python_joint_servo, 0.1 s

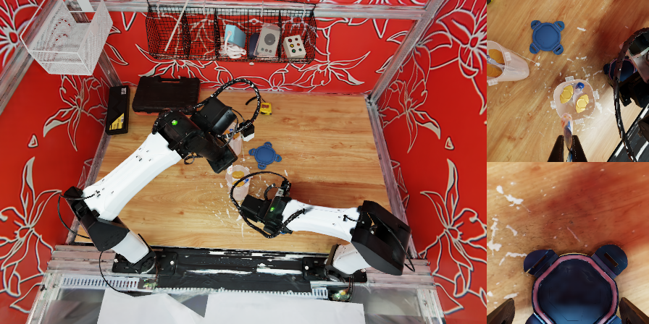R joints 65 87 46 -46 25 84, 168 -116 34, 40 -13 -91, -34 -94 -2, 93. L joints -45 93 103 -75 5 11, 253 39 256, 24 -35 -90, -83 -55 -1, 6. Camera -112 -10 908, 48 1 -88, 4 -100 1
right.servo_j([1.138, 1.519, 0.798, -0.798, 0.437, 1.461])
right.gripper.move(0.093)
left.servo_j([-0.792, 1.627, 1.793, -1.311, 0.085, 0.199])
left.gripper.move(0.006)

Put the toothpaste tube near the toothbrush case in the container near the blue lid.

right.servo_j([1.134, 1.521, 0.797, -0.807, 0.449, 1.456])
left.servo_j([-0.789, 1.621, 1.800, -1.317, 0.089, 0.199])
left.gripper.move(0.000)
